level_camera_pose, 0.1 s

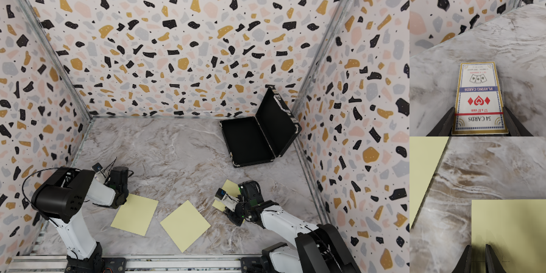R 111 871 332, -48 83 29, 51 -1 86, 15. L -434 872 469, -68 45 57, 65 2 76, 52. Camera 887, 2 77 64, 100 -2 0
R528718333452583529551499586015 L392718367432545557565502576052

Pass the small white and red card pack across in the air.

R529719331455585527552500586002 L392718366432545557565502576044
